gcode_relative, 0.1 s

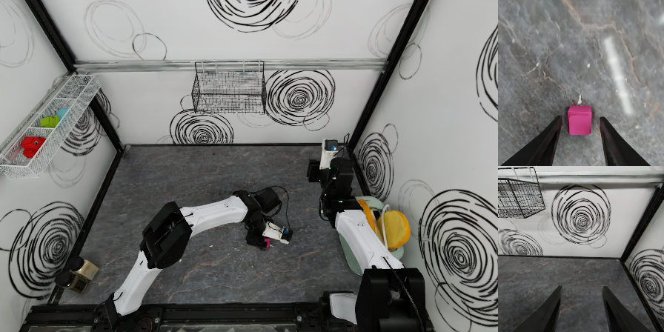R 429 -303 265, 97 0 -25, 0 -100 0, 56. L 240 -122 30, -12 -30 -95, -94 35 1, 55. Camera -119 -55 881, 64 -1 -77, -1 -100 1

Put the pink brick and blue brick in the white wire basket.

T1 G91 G1 X0.0 Y0.0 Z0.0 A0.0 B0.0 C0.0 S56.2
T2 G91 G1 X0.0 Y0.0 Z0.0 A0.0 B0.0 C0.0 S55.6
